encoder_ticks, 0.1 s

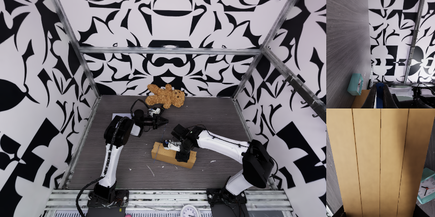R joints 47 91 63 -54 -4 -26, 198 -72 83, 3 16 -99, 96 -28 -1, 65. L joints -19 136 69 71 71 -93, 416 -3 102, 1 -100 0, 1 0 100, 11. Camera -123 53 885, 64 -4 -77, -2 -100 3
2585,3078,2767,1433,1998,1748,65,1834,3594,2836,2850,2851,989,11

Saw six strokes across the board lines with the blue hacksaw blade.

2588,3084,2768,1436,2004,1755,50,1836,3529,2698,2905,2859,1028,0
